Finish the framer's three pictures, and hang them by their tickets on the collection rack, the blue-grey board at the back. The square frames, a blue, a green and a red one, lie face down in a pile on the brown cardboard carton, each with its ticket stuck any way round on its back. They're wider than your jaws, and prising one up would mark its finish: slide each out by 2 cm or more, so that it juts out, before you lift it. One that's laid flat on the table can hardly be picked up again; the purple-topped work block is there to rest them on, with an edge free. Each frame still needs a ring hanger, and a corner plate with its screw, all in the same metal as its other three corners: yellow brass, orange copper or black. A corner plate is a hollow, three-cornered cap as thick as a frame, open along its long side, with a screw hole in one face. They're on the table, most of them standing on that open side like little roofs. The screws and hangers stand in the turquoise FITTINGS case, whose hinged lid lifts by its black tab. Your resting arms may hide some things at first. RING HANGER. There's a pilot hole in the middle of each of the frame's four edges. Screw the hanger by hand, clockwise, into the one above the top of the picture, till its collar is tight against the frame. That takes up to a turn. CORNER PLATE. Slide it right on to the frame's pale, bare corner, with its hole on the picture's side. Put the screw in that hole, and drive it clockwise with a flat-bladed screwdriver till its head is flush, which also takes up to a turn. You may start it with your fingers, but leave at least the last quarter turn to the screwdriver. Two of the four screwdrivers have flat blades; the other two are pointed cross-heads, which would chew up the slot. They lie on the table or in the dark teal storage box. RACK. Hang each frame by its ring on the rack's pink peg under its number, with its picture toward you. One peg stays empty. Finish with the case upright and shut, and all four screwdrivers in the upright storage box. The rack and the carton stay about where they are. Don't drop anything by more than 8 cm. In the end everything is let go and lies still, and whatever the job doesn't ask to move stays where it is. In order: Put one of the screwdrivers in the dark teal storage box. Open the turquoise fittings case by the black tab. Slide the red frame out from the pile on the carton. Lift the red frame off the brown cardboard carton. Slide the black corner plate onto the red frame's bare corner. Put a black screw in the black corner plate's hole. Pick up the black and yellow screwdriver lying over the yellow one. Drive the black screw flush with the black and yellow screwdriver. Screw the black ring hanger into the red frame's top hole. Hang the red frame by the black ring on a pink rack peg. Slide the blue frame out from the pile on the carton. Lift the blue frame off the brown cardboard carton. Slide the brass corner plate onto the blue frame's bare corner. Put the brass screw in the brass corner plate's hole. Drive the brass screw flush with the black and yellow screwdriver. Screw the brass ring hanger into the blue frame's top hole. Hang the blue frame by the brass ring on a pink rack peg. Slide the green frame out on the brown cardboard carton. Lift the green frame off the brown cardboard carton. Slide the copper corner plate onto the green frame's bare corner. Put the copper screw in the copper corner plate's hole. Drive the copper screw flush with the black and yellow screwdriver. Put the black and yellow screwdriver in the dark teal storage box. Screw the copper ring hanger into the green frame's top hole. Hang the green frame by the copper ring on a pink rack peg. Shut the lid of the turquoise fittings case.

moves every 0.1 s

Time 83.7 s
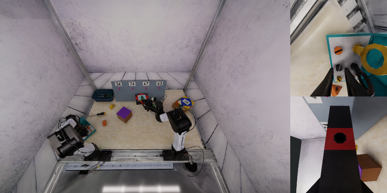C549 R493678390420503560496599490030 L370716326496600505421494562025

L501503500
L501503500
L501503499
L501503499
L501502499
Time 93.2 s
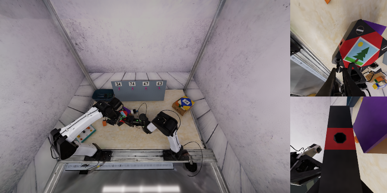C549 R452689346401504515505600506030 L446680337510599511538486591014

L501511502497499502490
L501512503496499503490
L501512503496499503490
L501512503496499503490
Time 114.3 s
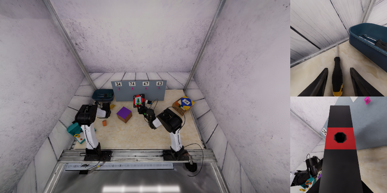C549 R485688387441504581559570540030 L374716395423539551555499583050

L499520500
L499521499
L499518499
L499515499
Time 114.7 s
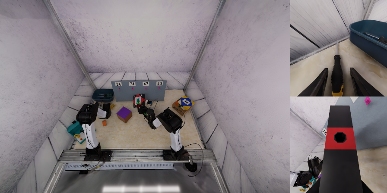C549 R485688387441504581559570540030 L375719395423539551555500583050

L499512499
L499512499
L499512498
L499511498
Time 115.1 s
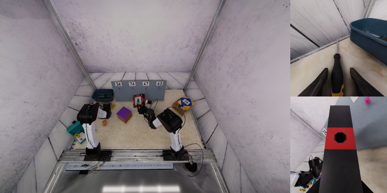C549 R485688387441504581559570540030 L375721395423540551555501583050

L499506499
L499502500
hold
hold
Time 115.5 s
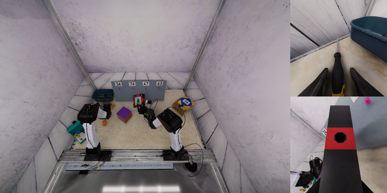C549 R485688387441504581559570540030 L374721394423540550555501583050

hold
hold
L500500500499501499460
L500500500499501499460
L501500500499501500468
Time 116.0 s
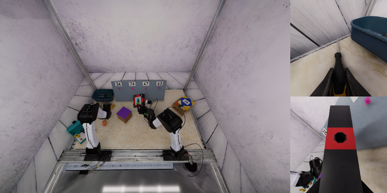C549 R485688387441504581559570540030 L374721394423540550555501583025

L501500500499500500476
L501500500500500500476
L501500500500500499476
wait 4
L500492500499500500490
L500484499
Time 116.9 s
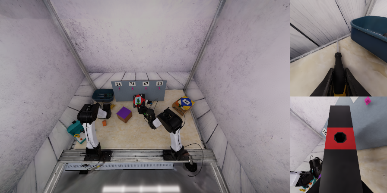C549 R485688387441504581559570540030 L374721394423541550555502583025

L501475500499501499490
L502467501
L509463502504509497490
L516462502506517494490
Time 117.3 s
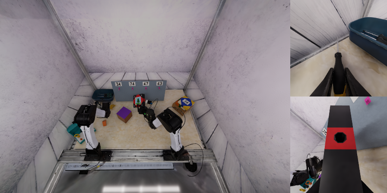C549 R485688387441504581559570540030 L376716393427545552559503580025

L523463492506526492490
L527461486507532491490
L528451491512535491490
L529441500517538492490
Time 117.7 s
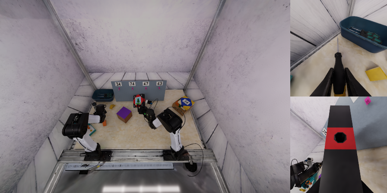C549 R485688387441504581559570540030 L382707385450552569578493562025

L525447509518535496490
L522458510516532499490
L517477505511524502490
L512488499508517503490
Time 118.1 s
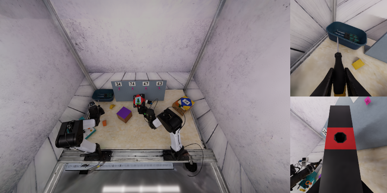C549 R485688387441504581559570540030 L386702384473549583591484539025

L508485501508511503490
L505478506510507503490
L502473510511504504490
L500472510511503504490
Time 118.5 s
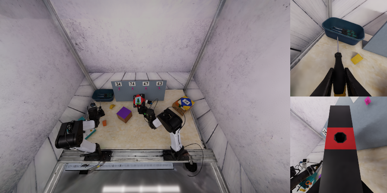C549 R485688387441504581559570540030 L387704383478550584593484534025

L499473509511502504490
L499474509511501504490
L499476508510501503490
L499483506507500502490
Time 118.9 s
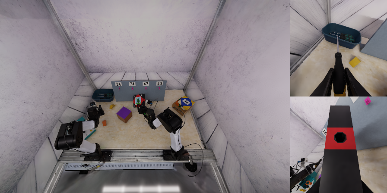C549 R485688387441504581559570540030 L387699384478544587594484532025

L499490504504500501490
L499495502
hold
hold
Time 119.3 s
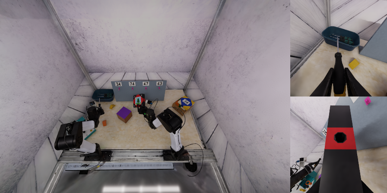C549 R485688387441504581559570540030 L387697385478542588594484531025

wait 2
R501498501502501500490 L513497501500503490490
R503497502503502499490 L526494502500507480490
R504495503505502498490 L542491499495509465490
R505496504505503497490 L553491495490511453490
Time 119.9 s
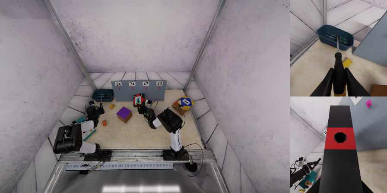C549 R485687387441502581559569542030 L393693385490543590591467526025

R506496505505503496490 L559493487482510446490
R506497505505503496490 L561499478475509443490
R506497505505503496490 L560500473469508443490
R506497504504504497490 L559497471467508444490
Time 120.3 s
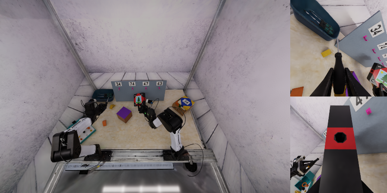C549 R486685388443499582562565544030 L407686383521552583567431526025

R506497504504504497490 L559489472467508447490
R506498504504504497490 L560482473467509449490
R506498504504503497490 L562474474466511451490
R506497504504503497490 L563470475465512452490
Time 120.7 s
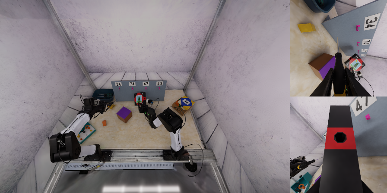C549 R487684389444497583564562545030 L423676379552552568534415539025

R506498504503503497490 L565471475464514455490
R505499503503503497490 L566474474462516457490
R505499503502503498490 L562477474464517464490
R505499503502503498490 L556478475467517470490
